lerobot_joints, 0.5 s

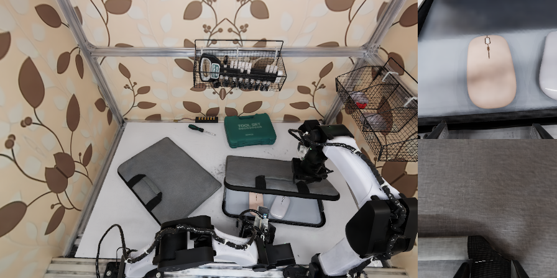R joints 6 93 86 -84 0 12, 279 -273 176, -2 1 -100, -11 -99 -1, 36. L joints -85 127 79 -23 -56 -64, 181 -123 35, 84 -10 -54, -15 -99 -6, 71. Camera -100 30 853, 64 4 -76, 3 -100 -2
{"right_j1.pos": 5.7, "right_j2.pos": 93.2, "right_j3.pos": 86.1, "right_j4.pos": -84.0, "right_j5.pos": -0.5, "right_j6.pos": 12.1, "right_grip.pos": 38, "left_j1.pos": -85.0, "left_j2.pos": 127.2, "left_j3.pos": 79.2, "left_j4.pos": -23.5, "left_j5.pos": -55.7, "left_j6.pos": -63.9, "left_grip.pos": 77}

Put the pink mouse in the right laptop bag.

{"right_j1.pos": 6.0, "right_j2.pos": 93.1, "right_j3.pos": 86.3, "right_j4.pos": -83.4, "right_j5.pos": 0.1, "right_j6.pos": 13.0, "right_grip.pos": 0, "left_j1.pos": -87.1, "left_j2.pos": 125.2, "left_j3.pos": 82.7, "left_j4.pos": -33.1, "left_j5.pos": -56.5, "left_j6.pos": -71.9, "left_grip.pos": 77}
